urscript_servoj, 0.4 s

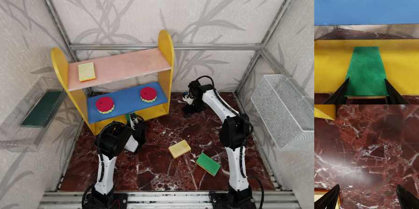R joints 17 130 122 -72 -2 -10, 458 -157 102, 14 8 -99, 47 -88 -1, 93. L joints -26 121 41 59 -46 -14, 445 217 41, 90 35 -27, 36 -93 -2, 57. Camera -116 60 879, 64 0 -77, 0 -100 0
servoj([0.3028, 2.2768, 2.1224, -1.2519, -0.0350, -0.1825]) # right
rq_move(3) # right
servoj([-0.4601, 2.1177, 0.7211, 1.0238, -0.8027, -0.2450]) # left
rq_move(101) # left

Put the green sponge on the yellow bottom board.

servoj([0.2682, 2.2545, 2.0785, -1.2166, -0.0097, -0.2846]) # right
rq_move(0) # right
servoj([-0.4382, 2.1582, 0.7479, 1.0443, -0.7572, -0.2286]) # left
rq_move(132) # left
